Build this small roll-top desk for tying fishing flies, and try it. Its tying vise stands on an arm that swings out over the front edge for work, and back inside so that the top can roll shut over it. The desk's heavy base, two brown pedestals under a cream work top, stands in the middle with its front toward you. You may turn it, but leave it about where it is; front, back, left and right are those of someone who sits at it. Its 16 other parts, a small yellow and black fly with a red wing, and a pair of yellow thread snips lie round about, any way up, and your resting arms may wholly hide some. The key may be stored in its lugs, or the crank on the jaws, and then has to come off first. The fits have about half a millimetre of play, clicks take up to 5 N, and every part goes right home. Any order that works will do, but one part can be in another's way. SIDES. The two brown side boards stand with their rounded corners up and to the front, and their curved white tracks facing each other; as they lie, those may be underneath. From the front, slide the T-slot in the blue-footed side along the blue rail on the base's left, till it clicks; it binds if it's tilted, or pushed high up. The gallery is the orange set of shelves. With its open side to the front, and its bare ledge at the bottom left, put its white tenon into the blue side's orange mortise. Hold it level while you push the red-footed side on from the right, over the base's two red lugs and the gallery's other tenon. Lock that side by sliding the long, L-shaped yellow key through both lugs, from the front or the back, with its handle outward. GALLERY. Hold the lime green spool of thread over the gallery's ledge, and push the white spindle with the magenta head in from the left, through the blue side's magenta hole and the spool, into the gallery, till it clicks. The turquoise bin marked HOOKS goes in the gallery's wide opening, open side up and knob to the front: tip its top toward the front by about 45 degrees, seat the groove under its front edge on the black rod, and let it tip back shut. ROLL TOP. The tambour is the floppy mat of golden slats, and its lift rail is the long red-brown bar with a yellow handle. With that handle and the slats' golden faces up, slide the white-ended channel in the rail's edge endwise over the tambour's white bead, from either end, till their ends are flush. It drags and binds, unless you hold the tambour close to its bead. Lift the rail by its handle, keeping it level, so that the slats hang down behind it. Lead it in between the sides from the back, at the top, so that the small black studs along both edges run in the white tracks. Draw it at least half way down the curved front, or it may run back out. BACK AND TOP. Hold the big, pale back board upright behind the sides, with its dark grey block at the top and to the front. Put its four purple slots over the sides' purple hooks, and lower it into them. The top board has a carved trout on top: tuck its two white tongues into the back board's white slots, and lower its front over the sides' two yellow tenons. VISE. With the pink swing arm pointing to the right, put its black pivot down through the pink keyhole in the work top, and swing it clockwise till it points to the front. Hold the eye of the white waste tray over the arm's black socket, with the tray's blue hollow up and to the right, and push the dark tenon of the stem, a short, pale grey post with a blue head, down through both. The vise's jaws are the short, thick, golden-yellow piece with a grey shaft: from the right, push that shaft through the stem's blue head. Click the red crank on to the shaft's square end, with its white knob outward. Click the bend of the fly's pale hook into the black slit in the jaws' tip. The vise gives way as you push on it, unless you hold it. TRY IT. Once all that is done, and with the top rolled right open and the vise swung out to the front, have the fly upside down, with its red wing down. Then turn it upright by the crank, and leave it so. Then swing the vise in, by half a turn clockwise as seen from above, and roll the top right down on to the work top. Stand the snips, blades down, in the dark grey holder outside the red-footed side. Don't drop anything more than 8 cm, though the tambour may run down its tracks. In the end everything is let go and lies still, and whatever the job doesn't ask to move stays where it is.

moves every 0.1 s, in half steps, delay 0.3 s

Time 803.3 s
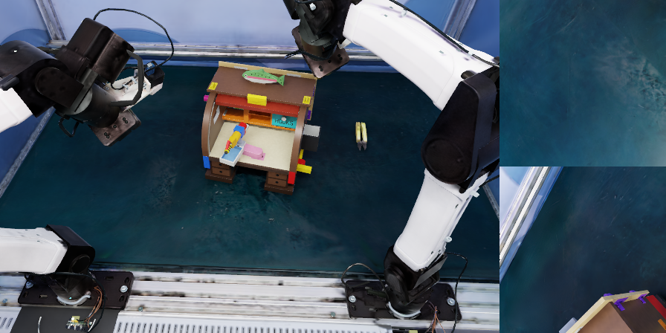C548 R544604419519569570548556432032 L446616382500577564563550441000

hold
R528506499492500490500 L513504498500504503500
R559514497485498481500 L524508497502508504500
R569518495480498477500 L527508497502508504500
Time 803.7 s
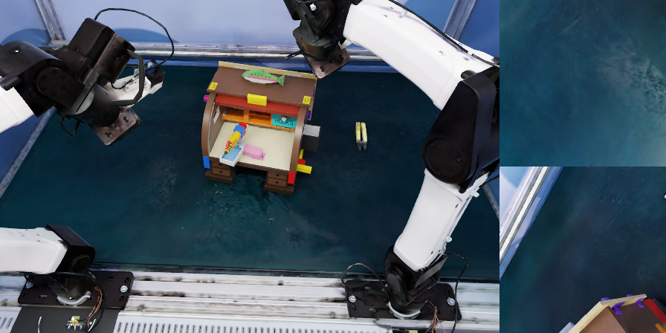C548 R544604419520569570549555432032 L446616383500576565564550441000

R576524482472492472500 L528510499502508504500
R574526475466484469500 L533508500503508506500
R555522475470484476500 L527506500502506504500
R549524469466476480500 L528508501503506506500
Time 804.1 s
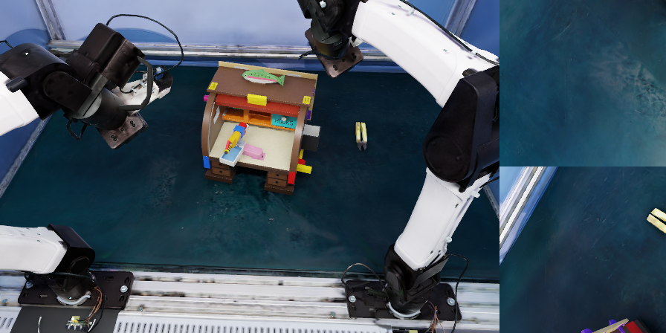C548 R552606420526570566551548429032 L450617382501576565560551439000

R545528465464470483500 L530508500504506504500
R545532460458462487500 L540510498506510505500
R539532457457456491500 L541512499505510507500
R521528459460448499500 L541510502505508507500
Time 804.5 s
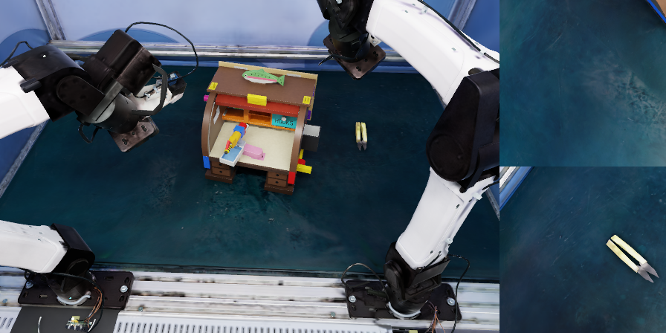C548 R565608418532575558562529427032 L456619382503575566555554436000

R506528460463444505500 L541510502505508507500
R495524463469440510500 L541508502506510505500
R486520465474438514500 L541506499506510505500
R476514470478436518500 L543506501506510505500
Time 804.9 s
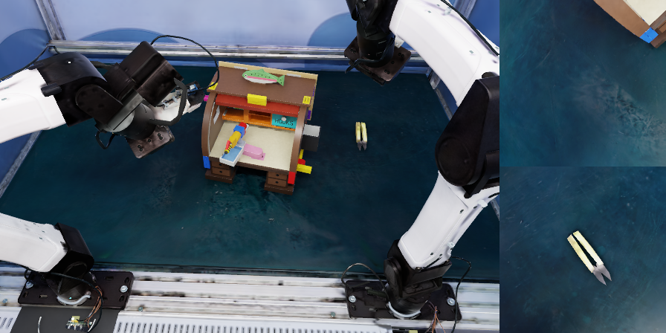C548 R573611413528582550573515434032 L462621381505575566549556433000

R470508473484436521500 L543508501507510507500
R465502476490436523500 L543508501507510507500
R462498476496436526500 L543506501507510507500
R458490478501436528500 L543506501506512505500
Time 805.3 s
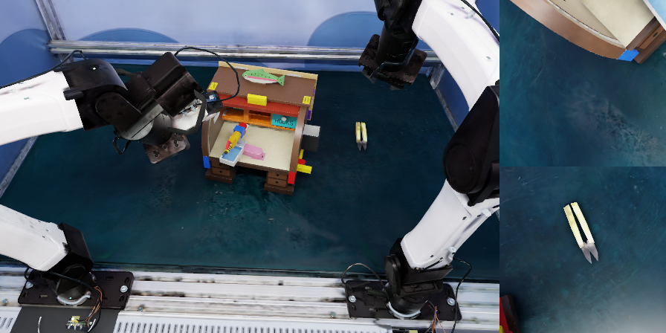C548 R575613410513588546587512453032 L470623380507574567542559431000

R454484480506436529500 L544506502506512505500
R451476483511436529500 L544504502507512507500
R450472484513438531500 L547504502506514508500
R450468484517438532500 L548502503506514508500
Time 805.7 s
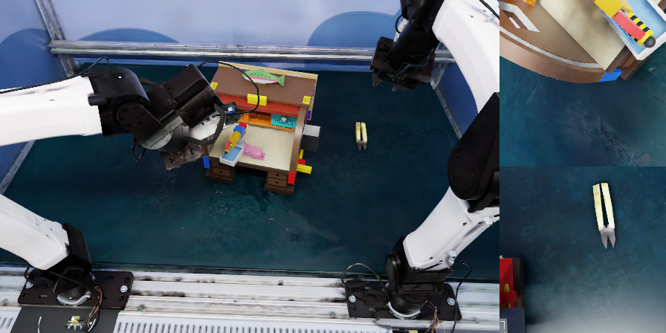C548 R574612407494589546595519476032 L477626380508573568536562430000

R450464484520440532500 L548498503507514507500
R449458481523440531500 L551494503509516505500
R449454478526442531500 L551494503509516505500
R451450477529444534500 L553498504509516505500
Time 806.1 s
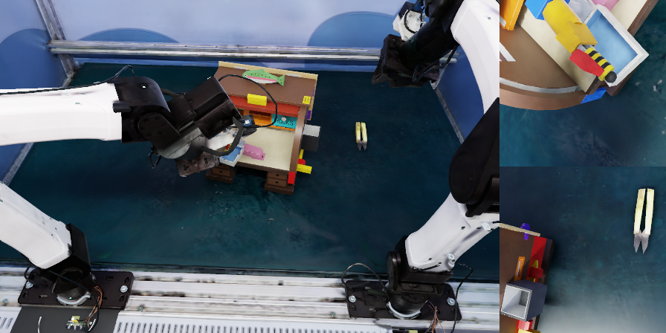C548 R571609406474584548596529502032 L483630379509573568529564428000

R451444477530444535500 L553500504509514505500
R453440474532446537500 L551500503507514504500
R455438473533446538500 L551500503507514504500
R458430472535448539500 L547500505507514504500
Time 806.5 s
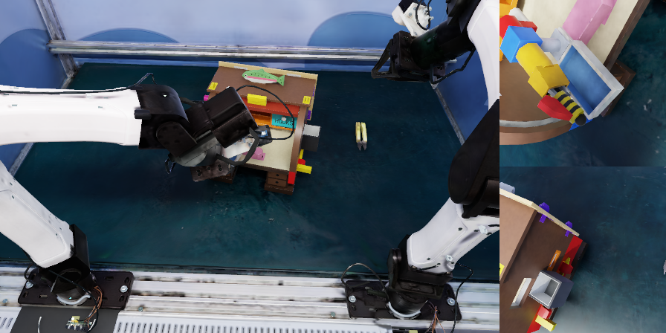C548 R568603404455574550589536527032 L490632379512571569521566428000

R458426472536450543500 L544502505507512504500
R459424474534454549500 L537502504506512503500
R463428475528458555500 L534500504506510503500
R467436483514466562500 L530498503506510503500
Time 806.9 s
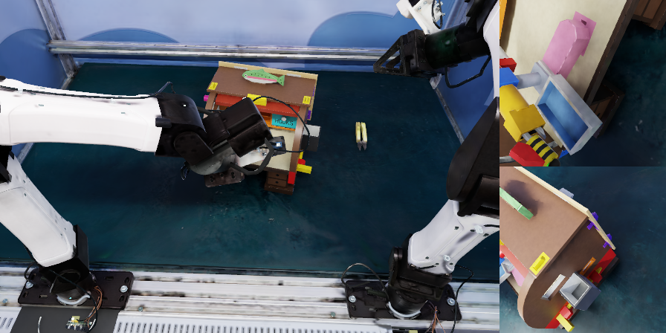C548 R566597401437561549577540550032 L497636379514571569515568428000

R468442490505472566500 L527502503506508503500
R466456496489482566500 L524502503504506501500
R466466502476490562500 L519504503504506501500
R468472506466498558500 L516504503503506503500
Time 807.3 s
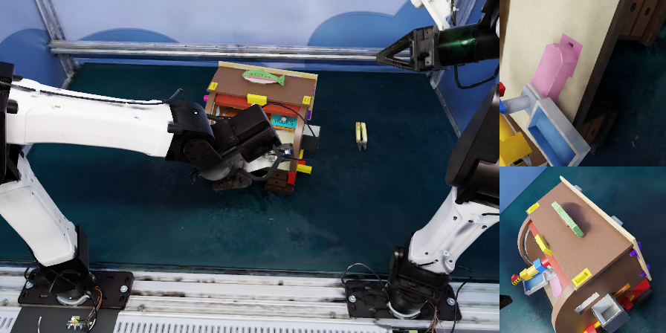C548 R564591399421543543560545566032 L500638378516570570511569428000

R469480510460502553500 L511506502502506504500
R472486510463502544500 L507508501503504506500
R475488513465500539500 L506508500502504507500
R477488514471500535500 L504510498500504506500
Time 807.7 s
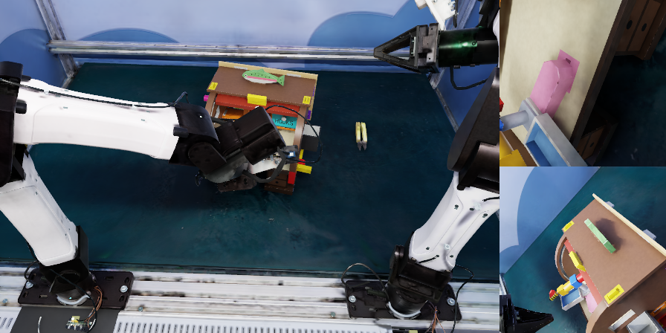C548 R562589400412530537548561563032 L503639379517569570511570429000

R479490514472500534500 L501510499500504506500
R478494515470500533500 L501510499500504506500
R479492514472500531500 L501512499500504506500
R479490514473498530500 L501512499500504506500
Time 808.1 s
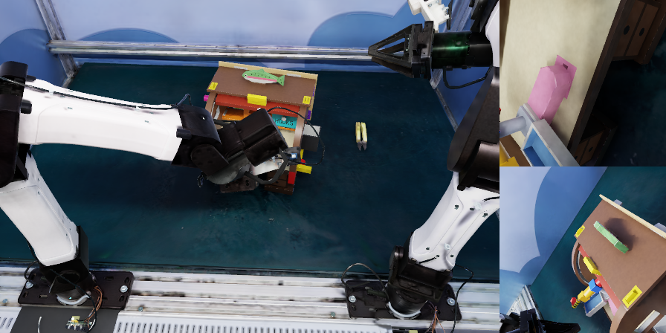C548 R560591401411527536543573552032 L504639379518569571511570429000

R482486508482498526500 L501512499502504507500
R485484505487496523500 L499510499502504507500
R486484504491496522500 L499508499502504507500
R486484501493496520500 L499508499500502506500
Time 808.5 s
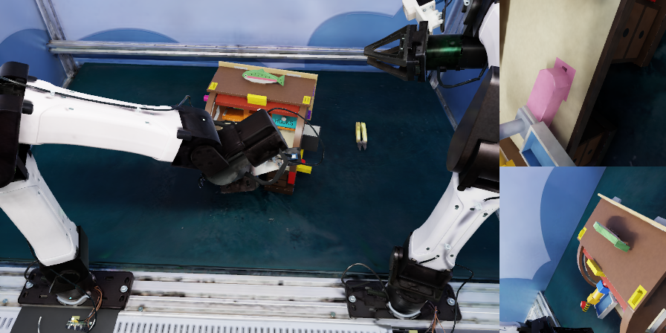C548 R559592403410526535540581543032 L504640379518568571511570429000

R486484501493496520500 L500506500500502506500
R487486502494496519500 L500504500
R492490500497496516500
R494492500499498510500
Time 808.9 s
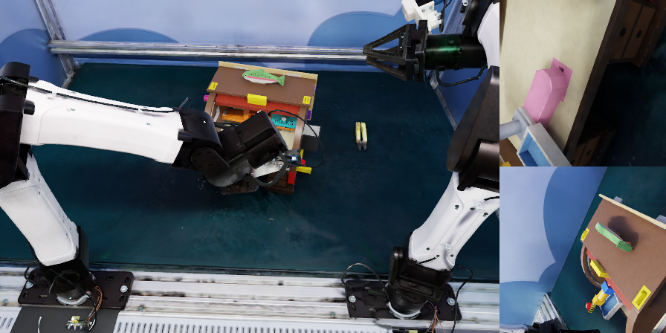C548 R558592403410525535538583540032 L504641379518568571510570430000

R499494499
R499496499
hold
hold
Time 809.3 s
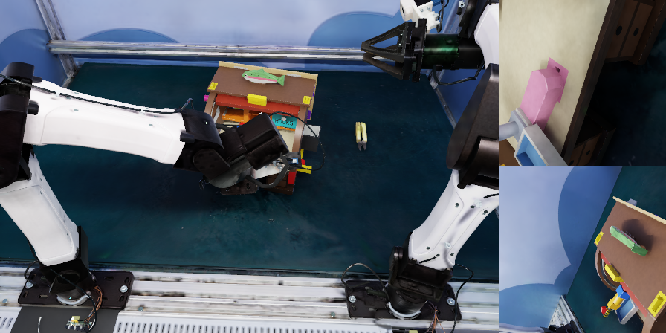C548 R557591404408519533532586539032 L504641379517568571508571430000

hold
hold
hold
hold
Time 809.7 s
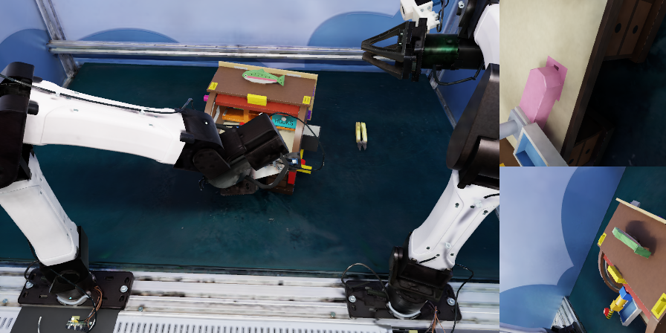C548 R557590404407518533531587539032 L504641379517569571508570429000

L505508512
L506520527
L508532536
L508540542
L508544539
L509548535
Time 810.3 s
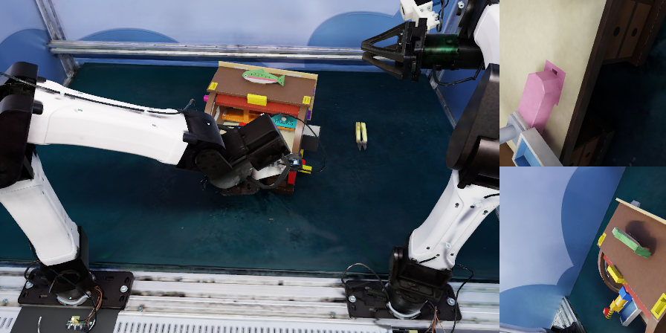C548 R557590404407518533531587539032 L505642380517569571507571430000

L496538529
L481524524
L470514524
L470506524
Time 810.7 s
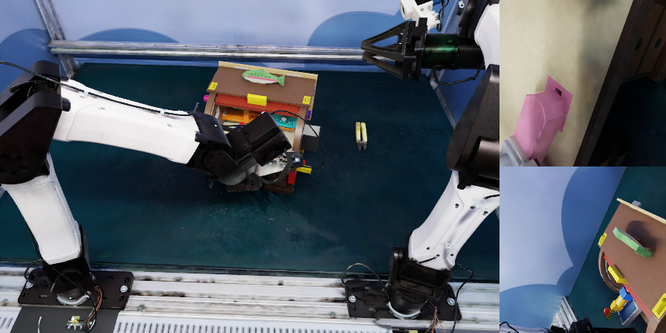C548 R557590404407518533531586540032 L506647386516568572508572431000

L475496528498504493500
L476490532500504492500
L476492535500502494500
L481494536500502494500
